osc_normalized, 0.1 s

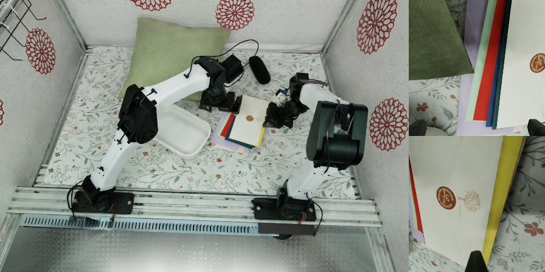R 300 -256 60, 9 43 -90, -16 -88 -44, 0. L 336 -94 85, 8 -22 -97, -25 -95 19, 93. Camera -191 -43 839, 49 2 -87, 4 -100 0

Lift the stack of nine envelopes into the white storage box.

[0.001, 0.000, 0.002, -0.002, 0.001, 0.005, 1.00, -0.003, 0.002, 0.002, 0.004, 0.003, 0.003, -0.99]
